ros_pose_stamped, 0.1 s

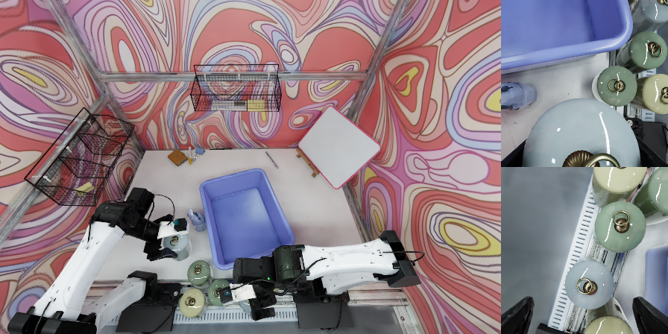R -30 -49 162, -16 36 -92, 96 29 -6, 93. L 126 197 190, -1 -51 -86, -100 -8 6, 80. Camera -125 -54 881, 64 -1 -77, -2 -100 -1
right_pose: {position: {x: -0.0296, y: -0.0493, z: 0.1619}, orientation: {x: -0.588, y: -0.782, z: -0.098, w: 0.179}}
right_gripper: {position: 0.0931}
left_pose: {position: {x: 0.1258, y: 0.1968, z: 0.1901}, orientation: {x: 0.713, y: -0.649, z: 0.173, w: 0.200}}
left_gripper: {position: 0.0799}

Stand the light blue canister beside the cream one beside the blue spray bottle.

right_pose: {position: {x: -0.0295, y: -0.0493, z: 0.1620}, orientation: {x: -0.588, y: -0.782, z: -0.099, w: 0.179}}
left_pose: {position: {x: 0.1332, y: 0.1922, z: 0.1695}, orientation: {x: 0.702, y: -0.647, z: 0.215, w: 0.203}}
left_gripper: {position: 0.0560}
